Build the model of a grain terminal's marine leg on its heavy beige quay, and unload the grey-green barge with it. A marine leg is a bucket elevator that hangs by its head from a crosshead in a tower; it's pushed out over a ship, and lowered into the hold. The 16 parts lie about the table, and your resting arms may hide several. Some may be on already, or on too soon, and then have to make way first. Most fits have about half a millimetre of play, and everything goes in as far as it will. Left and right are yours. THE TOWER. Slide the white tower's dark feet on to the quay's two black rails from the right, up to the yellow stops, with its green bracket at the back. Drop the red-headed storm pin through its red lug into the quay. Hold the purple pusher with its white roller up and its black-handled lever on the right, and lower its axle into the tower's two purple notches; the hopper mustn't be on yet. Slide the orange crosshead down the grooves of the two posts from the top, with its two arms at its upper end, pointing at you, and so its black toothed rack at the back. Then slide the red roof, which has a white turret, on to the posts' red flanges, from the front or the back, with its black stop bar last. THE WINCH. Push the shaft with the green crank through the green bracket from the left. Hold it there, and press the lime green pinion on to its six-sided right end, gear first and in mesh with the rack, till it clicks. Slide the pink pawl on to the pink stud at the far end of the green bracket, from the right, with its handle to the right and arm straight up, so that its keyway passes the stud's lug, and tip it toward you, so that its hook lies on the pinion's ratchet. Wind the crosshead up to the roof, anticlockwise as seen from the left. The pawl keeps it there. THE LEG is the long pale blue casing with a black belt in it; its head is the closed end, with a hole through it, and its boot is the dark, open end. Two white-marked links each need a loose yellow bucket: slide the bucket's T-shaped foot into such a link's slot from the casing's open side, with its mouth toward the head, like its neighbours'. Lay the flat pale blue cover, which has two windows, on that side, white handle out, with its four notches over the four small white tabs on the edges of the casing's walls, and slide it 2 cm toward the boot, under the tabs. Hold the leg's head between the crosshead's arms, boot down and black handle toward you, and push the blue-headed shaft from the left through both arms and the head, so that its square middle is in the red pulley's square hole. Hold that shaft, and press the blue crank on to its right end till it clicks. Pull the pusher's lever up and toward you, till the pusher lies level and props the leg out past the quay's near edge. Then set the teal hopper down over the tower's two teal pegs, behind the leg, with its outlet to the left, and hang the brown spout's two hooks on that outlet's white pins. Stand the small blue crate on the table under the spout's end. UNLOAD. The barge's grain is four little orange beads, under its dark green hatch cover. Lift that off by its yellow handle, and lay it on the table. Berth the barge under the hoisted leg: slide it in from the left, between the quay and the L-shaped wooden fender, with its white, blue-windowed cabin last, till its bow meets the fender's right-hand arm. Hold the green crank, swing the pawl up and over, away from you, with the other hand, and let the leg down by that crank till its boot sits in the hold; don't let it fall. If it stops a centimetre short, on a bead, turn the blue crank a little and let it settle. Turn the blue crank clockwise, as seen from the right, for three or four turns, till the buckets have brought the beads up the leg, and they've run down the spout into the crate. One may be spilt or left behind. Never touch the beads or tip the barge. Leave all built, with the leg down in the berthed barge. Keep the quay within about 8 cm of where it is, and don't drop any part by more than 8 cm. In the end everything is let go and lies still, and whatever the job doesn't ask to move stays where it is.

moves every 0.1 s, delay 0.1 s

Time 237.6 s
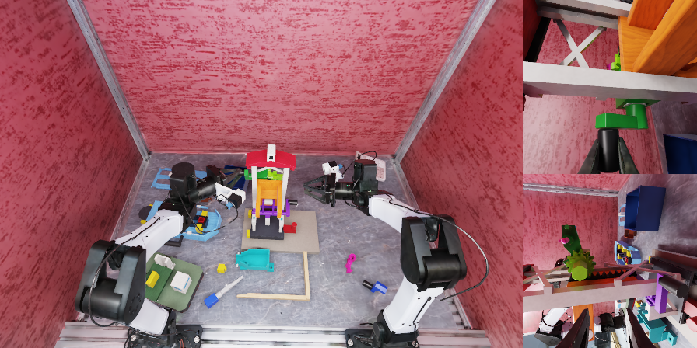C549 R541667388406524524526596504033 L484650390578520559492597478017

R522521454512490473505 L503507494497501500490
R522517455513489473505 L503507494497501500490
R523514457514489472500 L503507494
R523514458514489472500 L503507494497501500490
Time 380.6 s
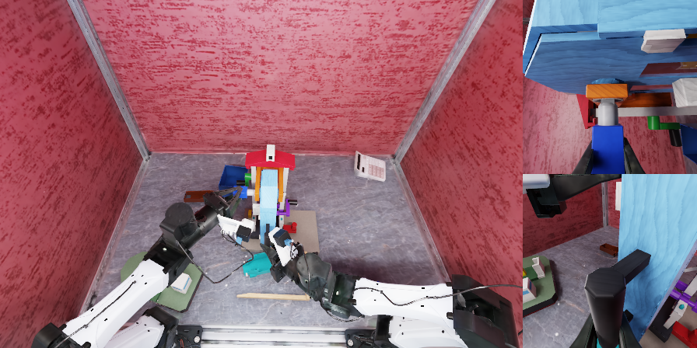C549 R503665336435522573574496567018 L487637361568506573493600498024

L510500497
L511500496500503500490
L512501495500504500490
L513501495500505500490
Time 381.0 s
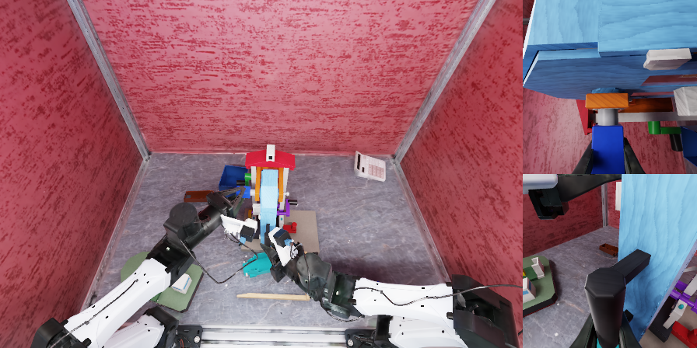C549 R503665336435522573574496567018 L489637361568506573493600498024

L513501494500505500490
L514501494500505500490
L515501494500504500490
L513501494500504500490
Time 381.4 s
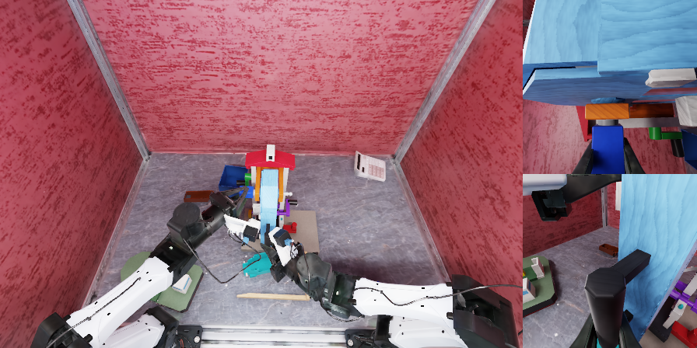C549 R504665337435522573574496567018 L491637361568506573493600498024

L511501494500504500490
L508501494500505500490
L508501494500505500490
L508501493500505500490
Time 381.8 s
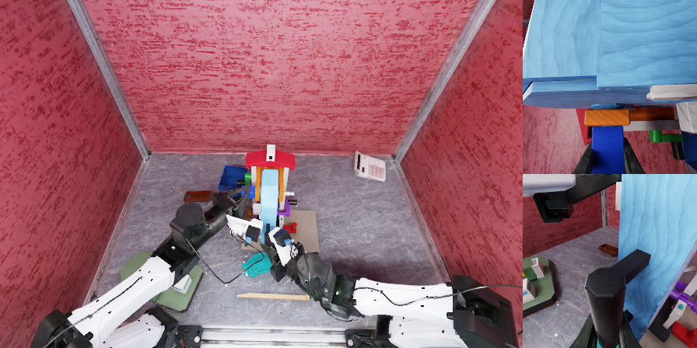C549 R504665337435522573574496567018 L492637361568506573493600498024

L508501493500505500490
L508501494500505500490
L507501494500505500490
R500500500500500500522 L507501494500505500490
R500500500500500500522 L507501494500505500490
R500501500499500500519 L506501494500504500490
R503518499495501494500 L506501495500504500490
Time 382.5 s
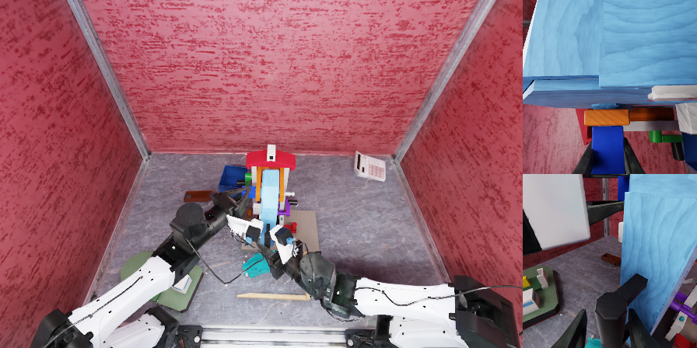C549 R503659337433513573574498568038 L492637361568506573493600498024

R514529489493501490500 L506501495500504500490
R524528478493501489500 L506501495500504500490
R533526473492501488500 L506501495500504500490
R538527475490502487500 L506501495500504500490
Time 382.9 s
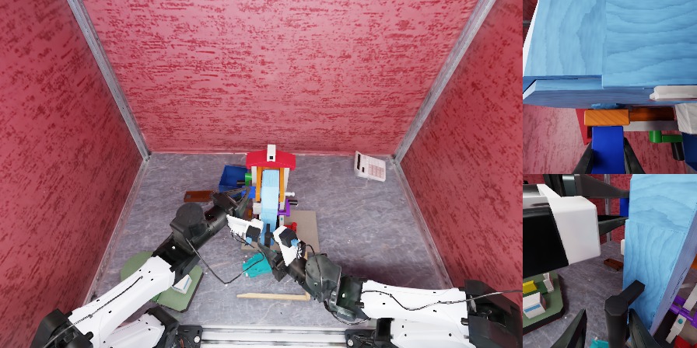C549 R505655333431511572572499569039 L492637361568506573493600498024

R540541487485503479500 L506501495500504500490
R540556494480503471500 L506501495500504500490
R540566498477502466500 L506501495500504500490
R540563498475500465500 L506501495500504500490
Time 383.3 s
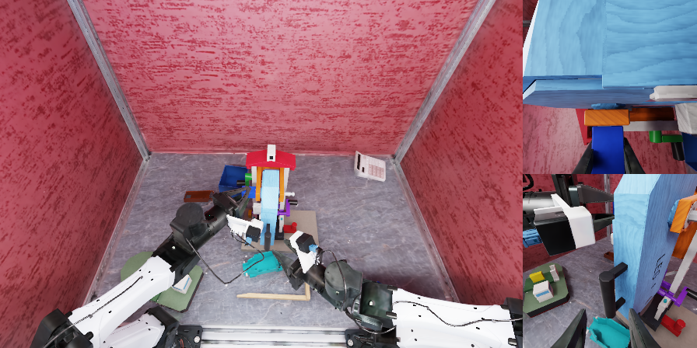C549 R514654328432520571572499569039 L492637361568506573493600498024

R541559494474499466500 L506501495500504500490
R543557490473498467500 L506501495500504500490
R544556487472497467507 L506501495500504500490
R546555485472497468507 L506501495500504500490
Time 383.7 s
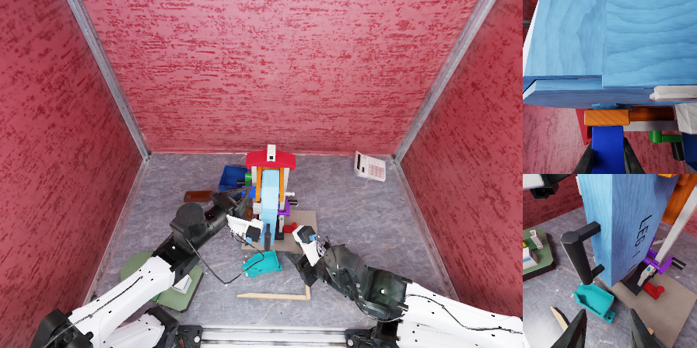C549 R521661331439543567572495569039 L492637361568506573493600498024

R546553483472496468500 L506501495500504500490
R546553481471496467500 L506501495500504500490
R547551480471495468500 L506501495500504500490
R548548479471495469500 L506501495500504500490
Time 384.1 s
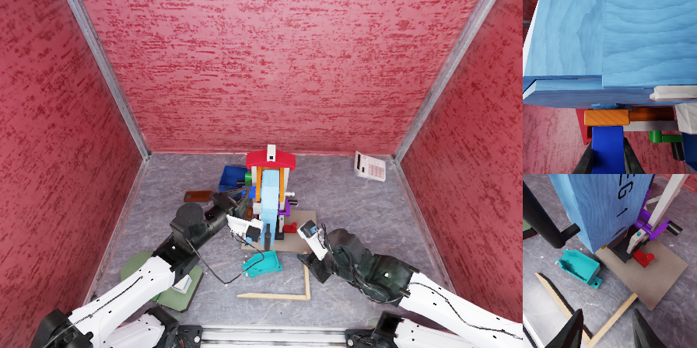C549 R532670333453570554571493570045 L492637361568506573493600498024

R549545477471496469500 L506501495500504500490
R549542475471495470500 L506501495500504500490
R549539474470496470500 L506501495500504500490
R551536473470496471500 L506501495500504500490
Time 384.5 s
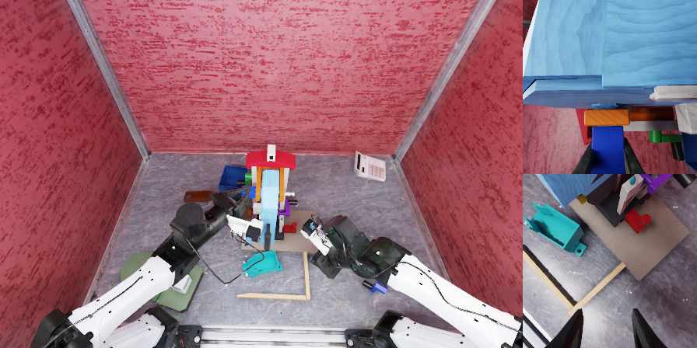C549 R541679334471587539568490573045 L492637361568506573493600498024

R550534472470496471500 L506501495500504500490
R551531470470497472500 L506501495500504500490
R552529469469497472500 L506501495500504500490
R553526469469497471500 L506501495500504500490
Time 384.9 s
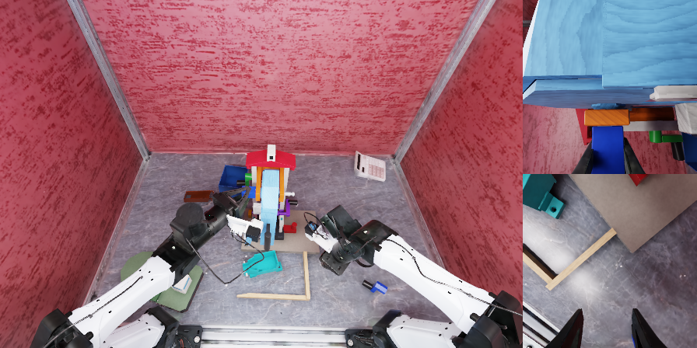C549 R550687334489597520564491576045 L492637361568506573493600498024

R553523469469497471500 L506501495500504500490
R553521468470497471500 L506501495500504500490
R555518468469498471500 L506501495500504500490
R555515468469498470500 L506501495500504500490
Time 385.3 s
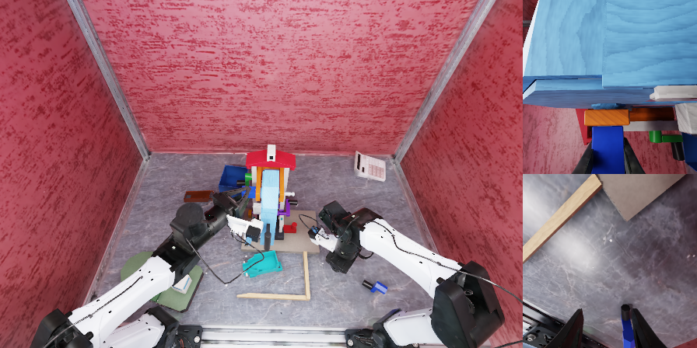C549 R560696335509600502562493578045 L492637361568506573493600498024

R544507469474498476500 L506501495500504500490
R541504468475498478500 L506501495500504500490
R539501468476499479500 L506501495500504500490
R540502468474499478500 L506501495500504500490
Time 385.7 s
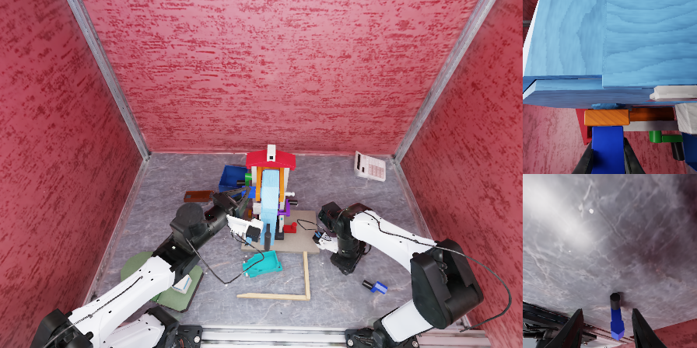C549 R568701334524596490560494580045 L492637361568506573493600498024

R534499467476499481500 L506501495500504500490
R531495467478499483500 L506501495500504500490
R529493468479500484500 L506501495500504500490
R530493468478500484500 L506501495500504500490
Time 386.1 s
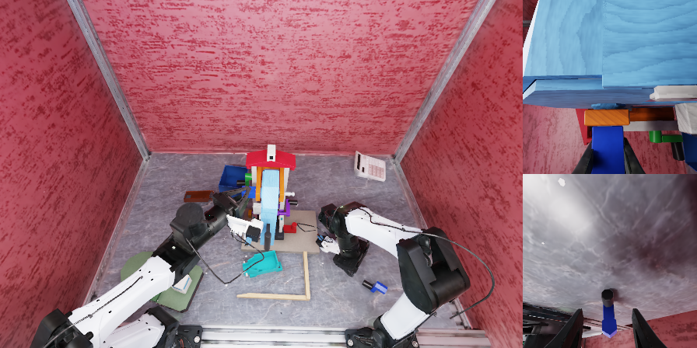C549 R573705334533593483559494581045 L492637361568506573493600498024

R529494467477500484500 L506501495500504500490
R528492467477500484500 L506501495500504500490
R528491467477500484500 L506501495500504500490
R527490467478500485500 L506501495500504500490
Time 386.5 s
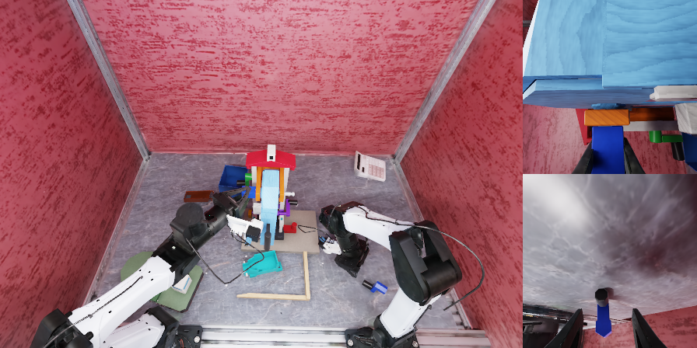C549 R576707334539589478559494581045 L492637361568506573493600498024

R524488466479500487500 L506501495500504500490
R521487466480500488500 L506501495500504500490
R519486466480500489500 L506501495500504500490
R519486466480500489500 L506501495500504500490
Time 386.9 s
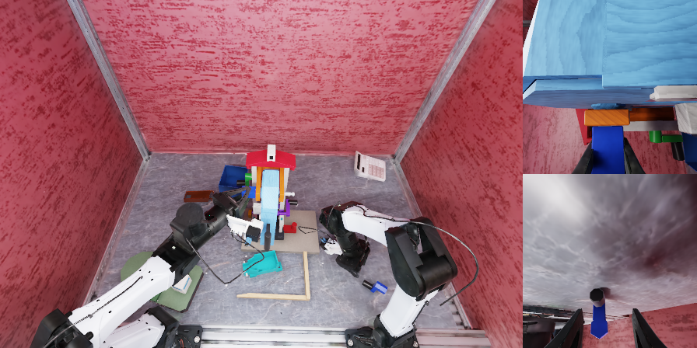C549 R578708335542588476559494581045 L492637361568506573493600498024

R519486466481500490500 L506501495500504500490
R518486466481500490500 L506501495500504500490
R517486468482500491500 L506501495500504500490
R514486470483500492500 L506501495500504500490
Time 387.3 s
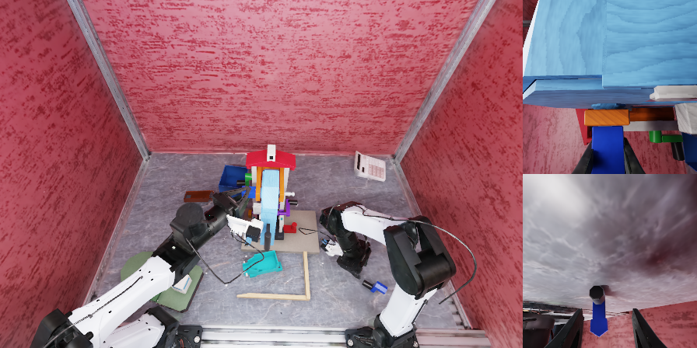C549 R579708333544586473558495581045 L492637361568506573493600498024

R512487473486501493500 L506501495500504500490
R509488477488501495500 L506501495500504500490
R507490481491501496500 L506501495500504500490
R506492485493501497500 L506501495500504500490
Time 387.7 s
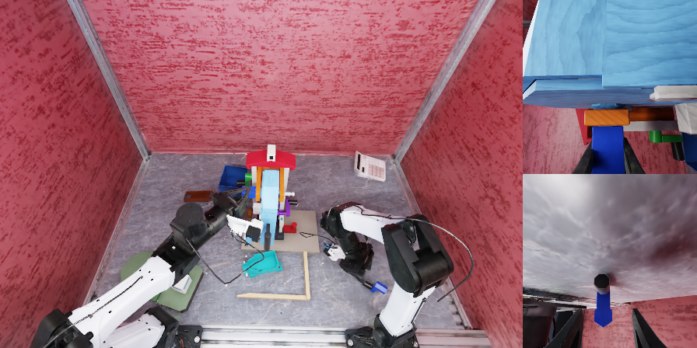C549 R581707329548581467558499581045 L492637361568506573493600498024

R504494490495501498500 L506501495500504500490
R502496494497500499500 L506501495500504500490
R500498498 L506501495500504500490
L506501495500504500490
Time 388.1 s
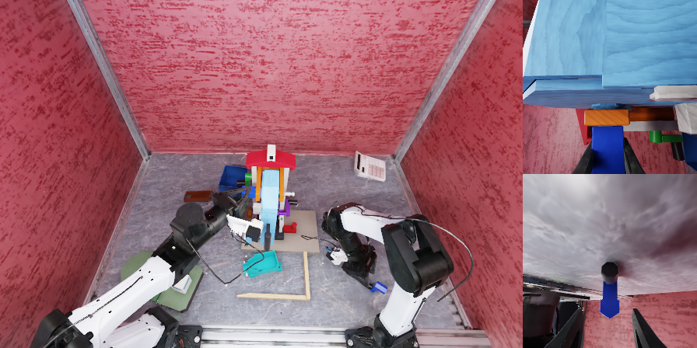C549 R582705326549578462558503581045 L492637361568506573493600498024

L506501495500504500490
L506501495500504500490
L506501495500504500490
L506501495500504500490
L506501495500504500490
R506504497501501500500 L506501495500504500490
R512507493 L506501495500504500490
R515509491 L506501495500504500490
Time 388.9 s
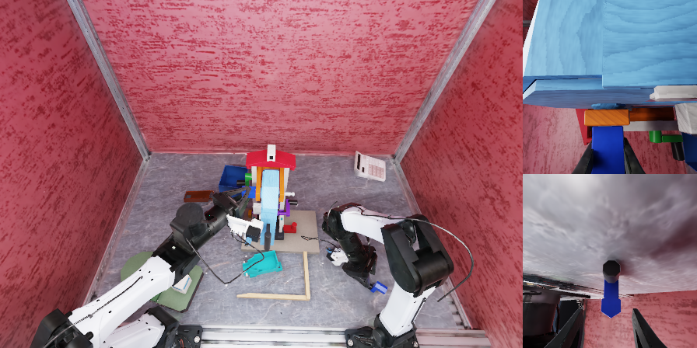C549 R583705325549578461558503581045 L492637361568506573493600498024

R513508495504500501500 L506501495500504500490
R509506500505499502500 L506501495500504500490
R507505503505498502500 L506501495500504500490
R507505503505498502500 L506501495500504500490
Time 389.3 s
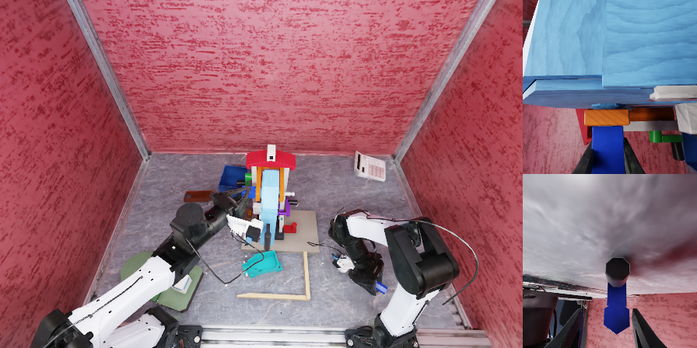C549 R587708320549576458561505579045 L492637361568506573493600498024

R507504502504498501500 L506501495500504500490
R506503502504499501500 L506501495500504500490
R505503503504499501500 L506501495500504500490
R505503503504499502500 L506501495500504500490
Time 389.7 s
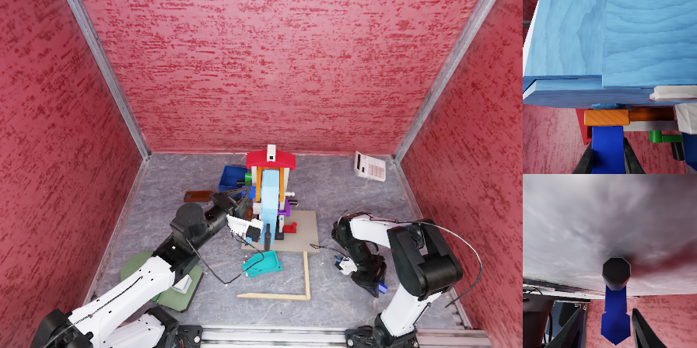C549 R589709319549576458561504579045 L492637361568506573493600498024

R504502503504498502500 L506501495500504500490
R503501505504498502500 L506501495500504500490
R501501506504498501500 L506501495500504500490
R501501506504499501500 L506501495500504500490
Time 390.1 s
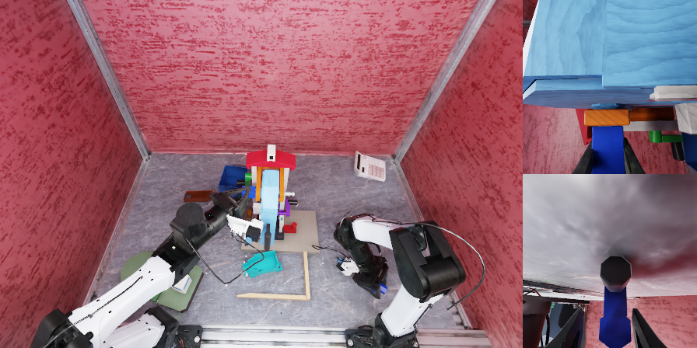C549 R591709319549577459560504580045 L492637361568506573493600498024

R501501505504499501500 L506501495500504500490
R500501505503499501500 L506501495500504500490
R500501504503499501500 L506501495500504500490
R500500503 L506501495500504500490
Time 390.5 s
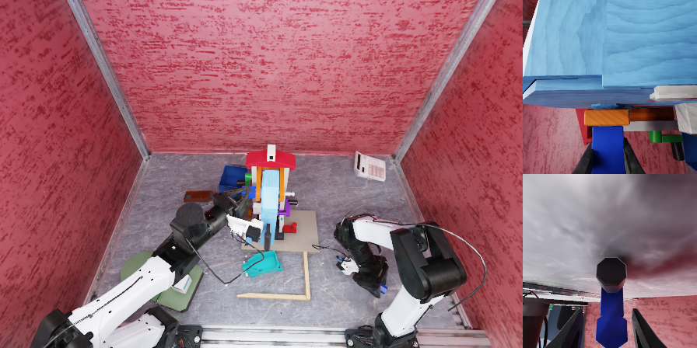C549 R591710319549578460560503580045 L492637361568506573493600498024

L506501495500504500490
L506501495500504500490
L506501495500504500490
L506501495500504500490
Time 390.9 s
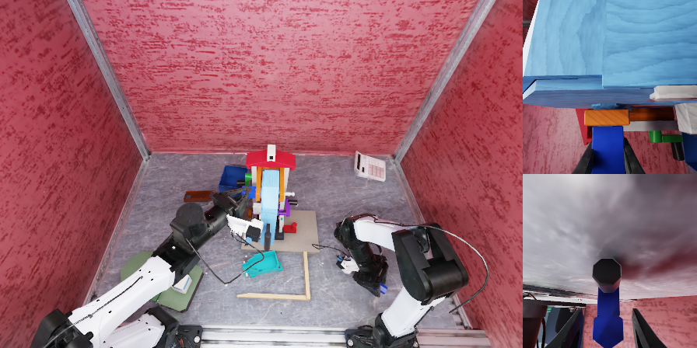C549 R591710320549579462560502580045 L492637361568506573493600498024

L506501495500504500490
R500500499499500500460 L506501495500504500490
R500500499499500500460 L506501495500504500490
R500500499499500500476 L506501495500504500490
R500500499500500500480 L506501495500504500490
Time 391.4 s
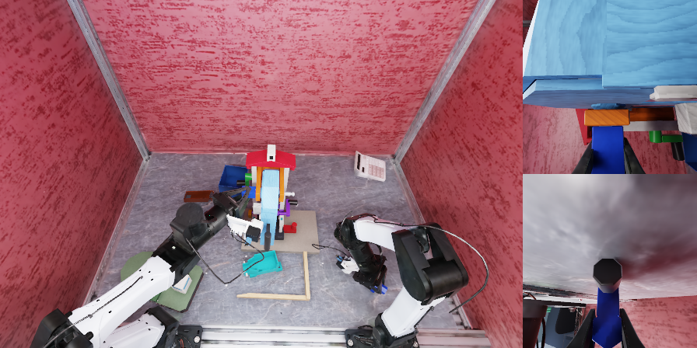C549 R591710320549579462559502580022 L492637361568506573493600498024

R500500499500500500480 L506501495500504500490
R500500499499500500480 L506501495500504500490
L506501495500504500490
L506501495500504500490
L506501495500504500490
L506501495500504500490
L506501495500504500490
L506501495500504500490
L506501495500504500490
L506501495500504500490
R500486500 L506501495500504500490
R500472499 L506501495500504500490
R495466503502505503490 L506501495500504500490
R490466507504510506490 L506501495500504500490
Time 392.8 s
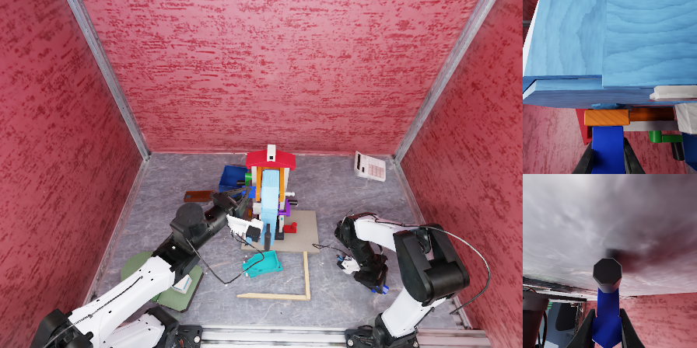C549 R591706320549578461559503580022 L492637361568506573493600498024

R485474508504516510490 L506501495500504500490
R481481506503521512490 L506501495500504500490
R478485507504524514490 L506501495500504500490
R475487508505525515490 L506501495500504500490
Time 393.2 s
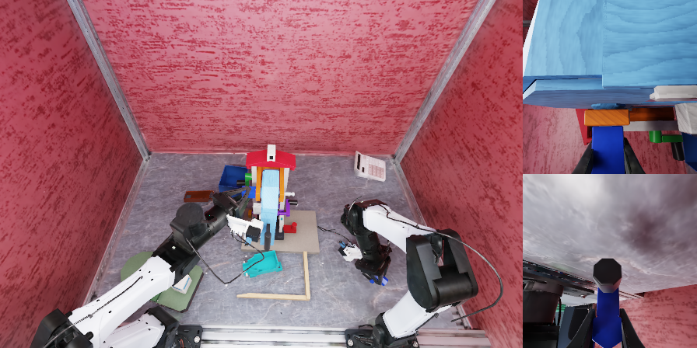C549 R588699324536584460570505572022 L492637361568506573493600498024

R473488510505525515490 L506501495500504500490
R472488511505525516490 L506501495500504500490
R472488512505526516490 L506501495500504500490
R472488513506526516490 L506501495500504500490
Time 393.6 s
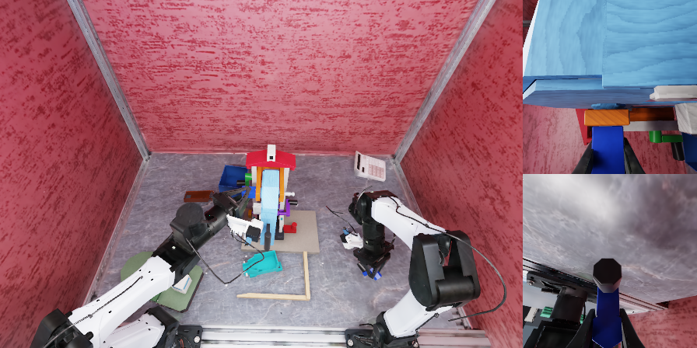C549 R583695329515590458583512555022 L492637361568506573493600498024

R471487514506526516490 L506501495500504500490
R470485515506526516490 L506501495500504500490
R469481517507527517490 L506501495500504500490
R469479518508527517490 L506501495500504500490
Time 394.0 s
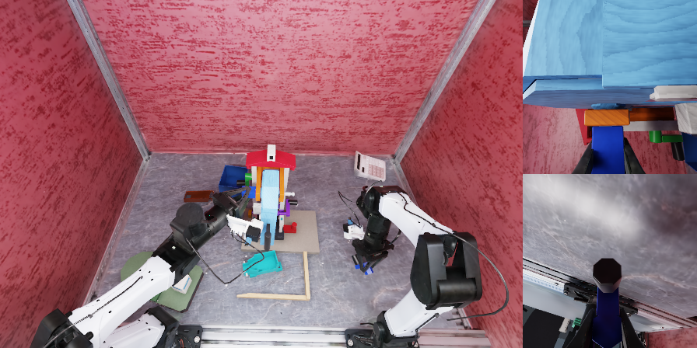C549 R578692332493592461591522535022 L492637361568506573493600498024

R469475519508527517490 L506501495500504500490
R469472520508527517490 L506501495500504500490
R468469522508527518490 L506501495500504500490
R468467522508527518490 L506501495500504500490
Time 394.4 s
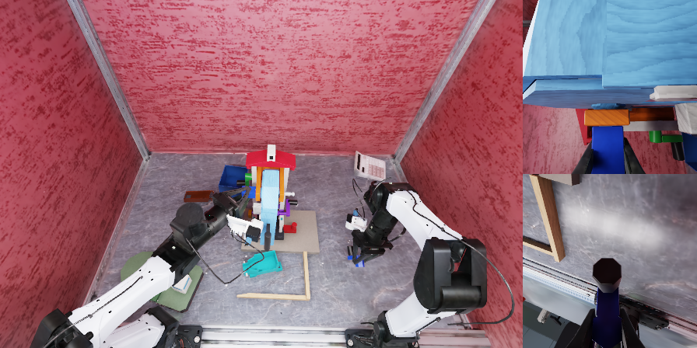C549 R572687337472591470593533514022 L492637361568506573493600498024

R468465522508527518490 L506501495500504500490
R468464524508527518490 L506501495500504500490
R468463526508528519490 L506501495500504500490
R469462529509528519490 L506501495500504500490
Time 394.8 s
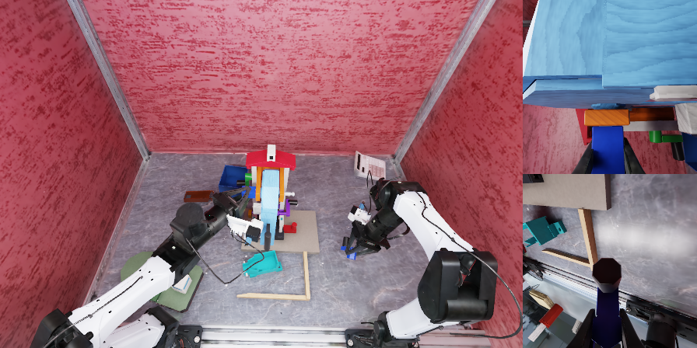C549 R566679340455587482589545493022 L492637361568506573493600498024

R469462530510528519490 L506501495500504500490
R469461530511527519490 L506501495500504500490
R469461530511526520490 L506501495500504500490
R469462528509526520490 L506501495500504500490
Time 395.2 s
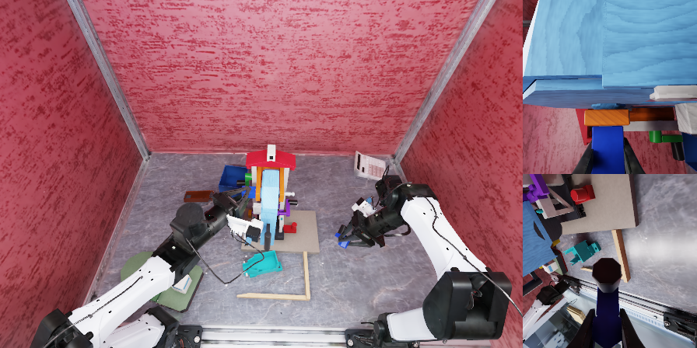C549 R561670346441581502578557474022 L492637361568506573493600498024

R469462528508525521490 L506501495500504500490
R469461529509525521490 L506501495500504500490
R470459530510525521490 L506501495500504500490
R471457530511525521490 L506501495500504500490
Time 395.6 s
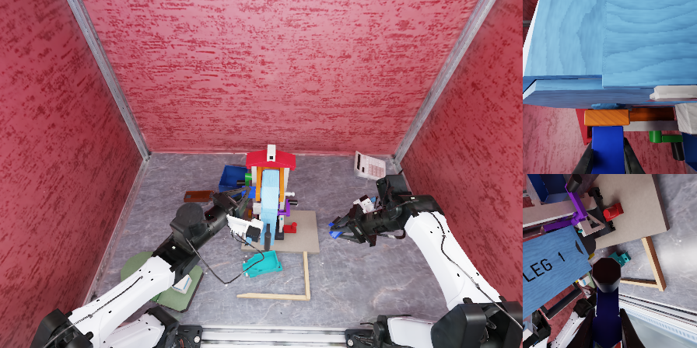C549 R555663349434572520561567459022 L492637361568506573493600498024

R471454532511525521490 L506501495500504500490
R473452533512526521490 L506501495500504500490
R475451535512527520490 L506501495500504500490
R476449535513527520490 L506501495500504500490
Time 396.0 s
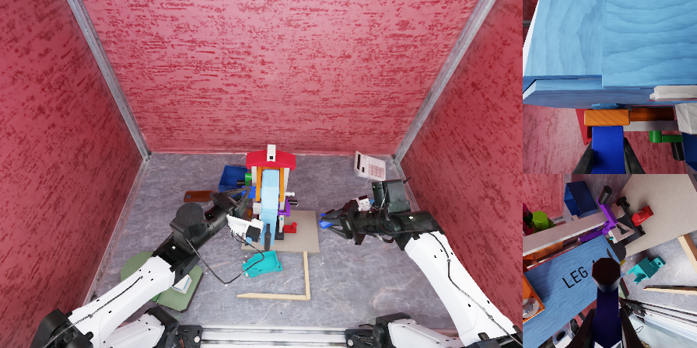C549 R548656353431562538541576450022 L492637361568506573493600498024

R479448534513527520490 L506501495500504500490
R481448532514526519490 L506501495500504500490
R486452528513522517490 L506501495500504500490
R490455525513518516490 L506501495499504500490
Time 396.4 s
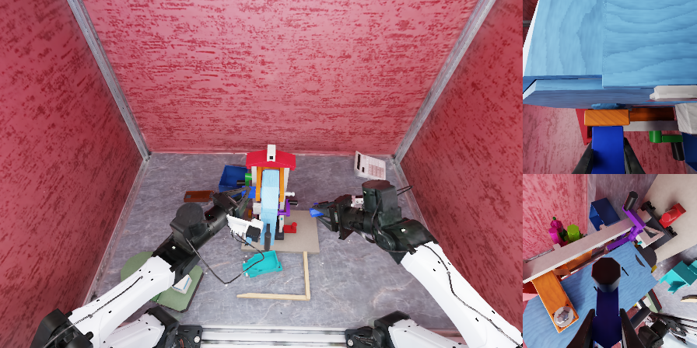C549 R542650357435553554521581446022 L492637361568506573493600498024

R492459521513515514490 L506501495500504500490
R491462518512512512490 L506501495500504500490
R487465514512508511490 L506501495500504500490
R487467512512506510490 L506501495500504500490
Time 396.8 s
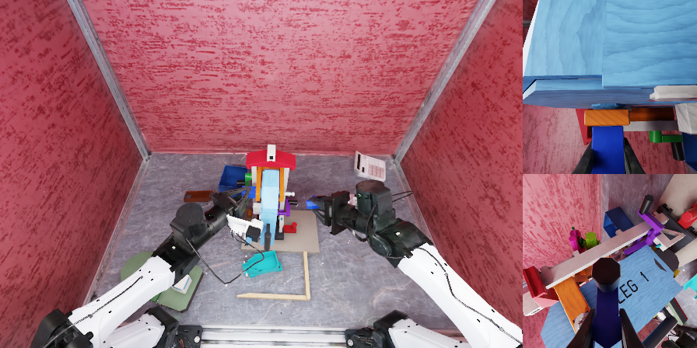C549 R540647360440548564509583446022 L492637361568506573493600498024

R487469512511505509490 L506501495500504500490
R487472511510504508490 L506501495500504500490
R486473511510503508490 L506501495500504500490
R485472510510502508490 L506501495500504500490
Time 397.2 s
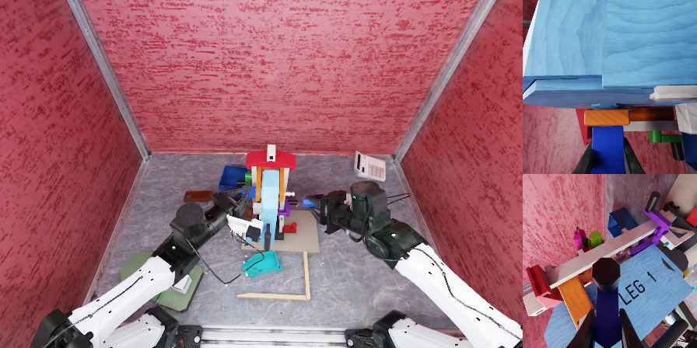C549 R538646361442547566507584446022 L492637361568506573493600498024

R485471510511502508490 L506501495500504500490
R488470509510501508490 L506501495500504500490
R491469509511501509490 L506501495500504500490
R493468509511501509490 L506501495500504500490
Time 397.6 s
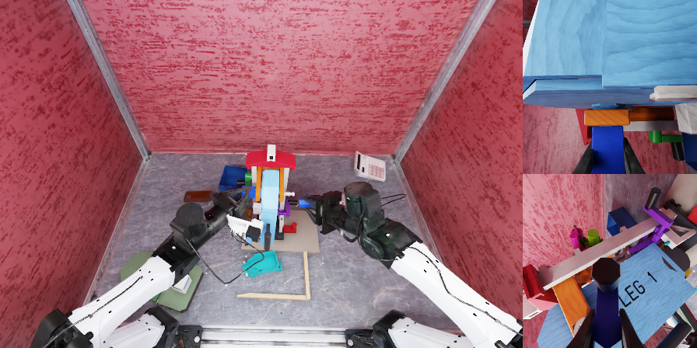C549 R536647361442547567507584446022 L492637361568506573493600498024

R493468509511501509490 L506501495500504500490
R493469508510501508490 L506501495500504500490
R493470508510501508490 L506501495500504500490
R493472507509501507490 L506501495500504500490
